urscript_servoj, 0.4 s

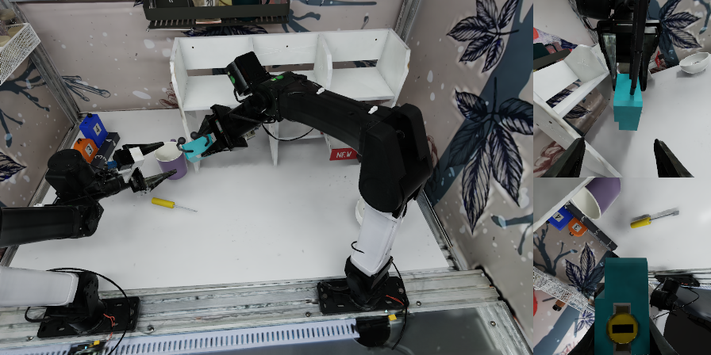R joints 37 97 87 -40 -39 103, 286 39 243, 3 81 -59, -76 -36 -53, 34. L joints -7 70 17 58 58 27, 273 129 217, 44 -90 2, -77 -39 -50, 62. Camera -227 -69 712, 65 -5 -76, -8 -100 -1
servoj([0.6507, 1.6861, 1.5175, -0.6992, -0.6769, 1.8037]) # right
rq_move(168) # right
servoj([-0.1148, 1.2270, 0.2896, 1.0050, 1.0061, 0.4793]) # left
rq_move(96) # left

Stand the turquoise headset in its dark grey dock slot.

servoj([0.6507, 1.6861, 1.5210, -0.7031, -0.6769, 1.7986]) # right
rq_move(255) # right
servoj([-0.1405, 1.2004, 0.3105, 0.9963, 1.0145, 0.4955]) # left
rq_move(95) # left
